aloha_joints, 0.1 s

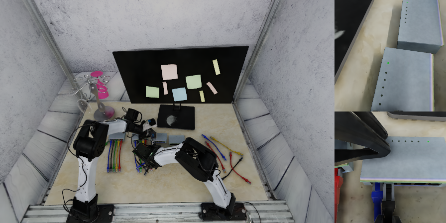R joints 59 121 70 -9 41 50, 334 26 27, 76 -3 -65, -5 -100 -1, 6. L joints -19 126 80 -14 46 52, 421 35 38, 9 -79 -61, -99 -11 0, 12. Camera -146 -47 877, 67 -1 -74, -1 -100 -1
[-0.335, 2.208, 1.404, -0.253, 0.805, 0.900, 0.13, 1.031, 2.117, 1.216, -0.159, 0.720, 0.876, 0.06]

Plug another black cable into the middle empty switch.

[-0.338, 2.234, 1.402, -0.250, 0.794, 0.902, 0.13, 1.029, 2.125, 1.212, -0.160, 0.712, 0.876, 0.00]
